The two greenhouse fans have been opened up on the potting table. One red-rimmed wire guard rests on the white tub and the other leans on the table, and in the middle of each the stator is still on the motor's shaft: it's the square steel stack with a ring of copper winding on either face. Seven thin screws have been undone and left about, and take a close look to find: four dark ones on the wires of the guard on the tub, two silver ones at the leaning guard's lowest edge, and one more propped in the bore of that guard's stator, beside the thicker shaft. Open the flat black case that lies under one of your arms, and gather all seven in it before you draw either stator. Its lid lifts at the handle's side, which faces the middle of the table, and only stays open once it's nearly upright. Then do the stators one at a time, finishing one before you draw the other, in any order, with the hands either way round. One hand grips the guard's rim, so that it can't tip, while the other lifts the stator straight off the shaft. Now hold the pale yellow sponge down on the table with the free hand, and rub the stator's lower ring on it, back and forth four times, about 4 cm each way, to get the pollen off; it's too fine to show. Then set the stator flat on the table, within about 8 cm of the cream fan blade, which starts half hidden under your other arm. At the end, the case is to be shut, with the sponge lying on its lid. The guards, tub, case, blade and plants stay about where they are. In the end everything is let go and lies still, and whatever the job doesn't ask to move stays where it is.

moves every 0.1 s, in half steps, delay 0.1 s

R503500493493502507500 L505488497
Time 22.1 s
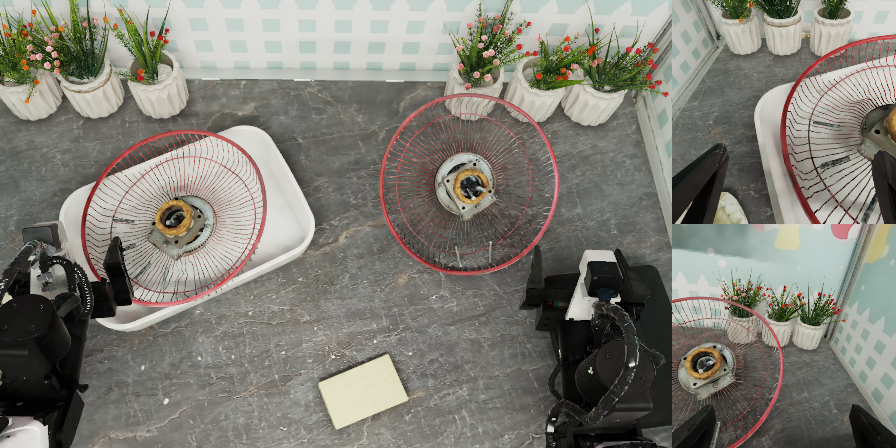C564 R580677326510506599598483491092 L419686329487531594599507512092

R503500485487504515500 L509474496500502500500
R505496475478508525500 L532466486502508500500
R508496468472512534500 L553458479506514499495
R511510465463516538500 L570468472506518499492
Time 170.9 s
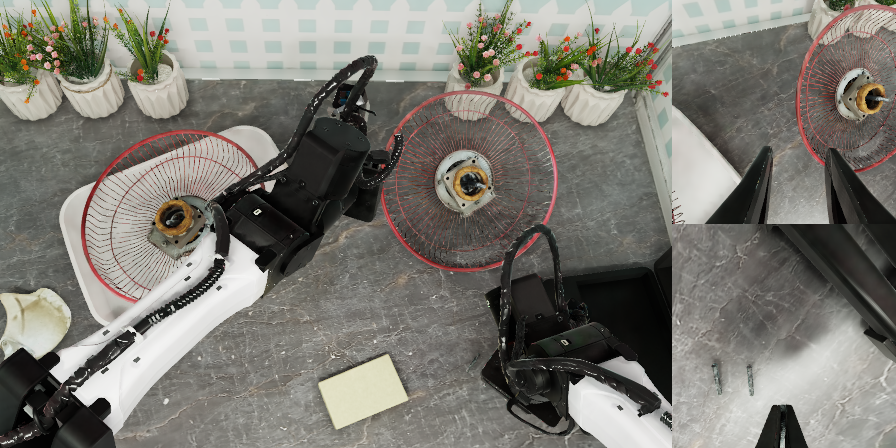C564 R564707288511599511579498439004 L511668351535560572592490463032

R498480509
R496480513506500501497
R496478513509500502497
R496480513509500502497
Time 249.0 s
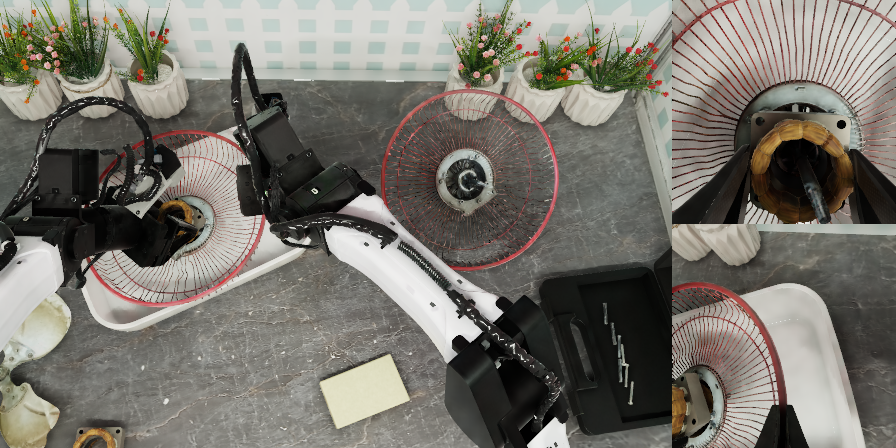C564 R476688356463575555592523531005 L447697343546576545576492436058

L504478507508502498490
L504480507508502498490
L504480507508502498490
L504480507508502498490
L504480507508502498490
L504480507508502498490
L504482507508502498490
L504482507508502498490
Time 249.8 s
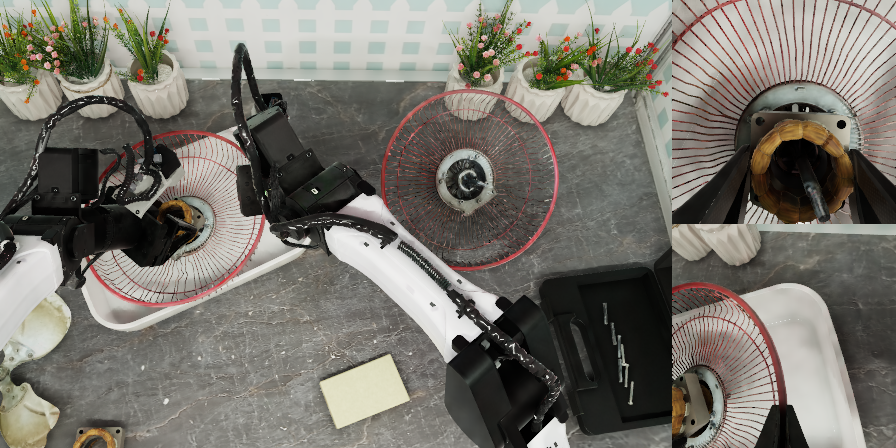C564 R476688356463575555592523531005 L447697343546577545576492436058

L502486508506502499490
L504490507
L503494505
L503494505
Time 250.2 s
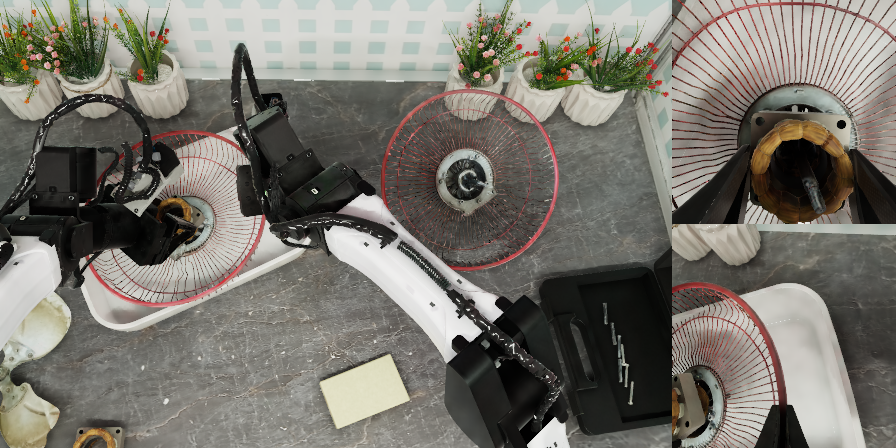C564 R476688356463575555592523531005 L447696343546576546576493436058

L501494506
L501496506
L501496506
L501498504
hold
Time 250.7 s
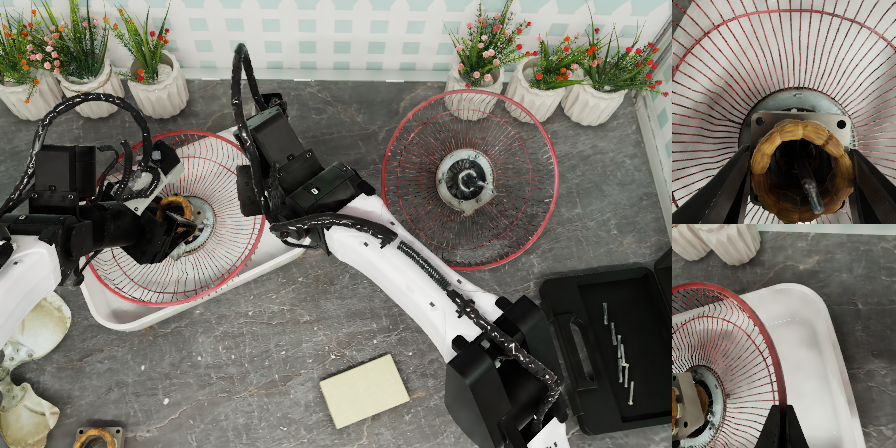C564 R476688356463575555592523531005 L447695344547575546576493435058

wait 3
L497492496
L496484493
L498468488
L500456482
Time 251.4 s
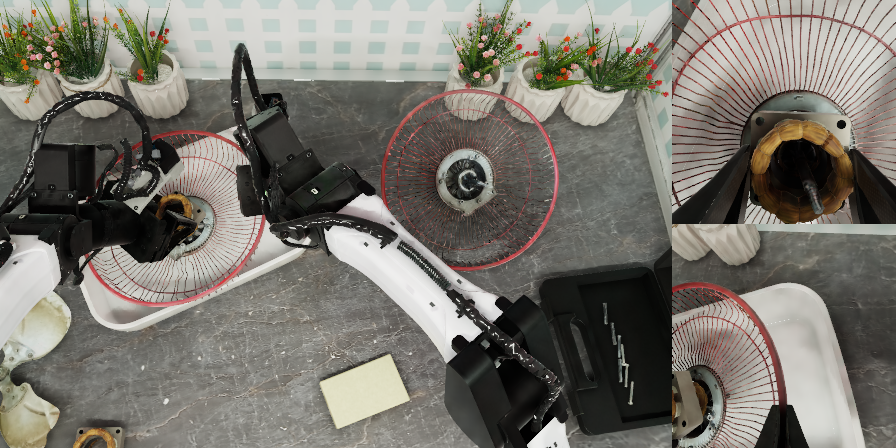C564 R476688356464575555593523530005 L447694344547575547576494435058

L496442480
L492438481496498499490
L490438482494498499490
L488448480492498500490
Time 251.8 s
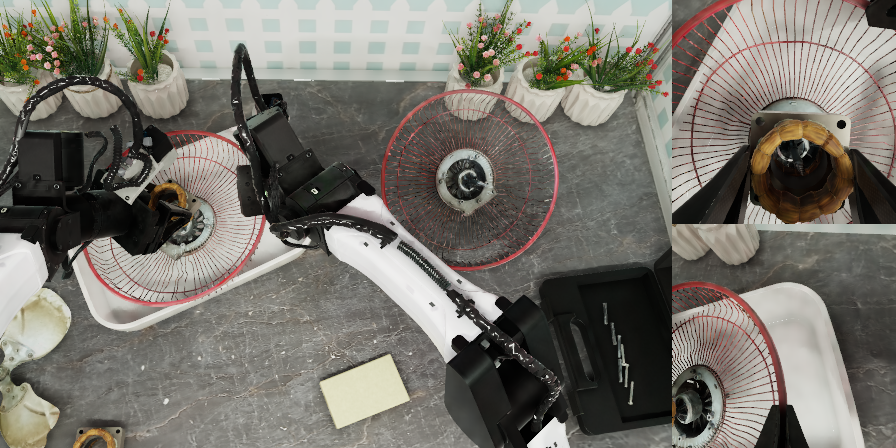C564 R476688356464575555593522530005 L447684344547573549576495435058

L487466478490498500490
L491476477490498500490
L491484477488500500490
L494484481490500500490
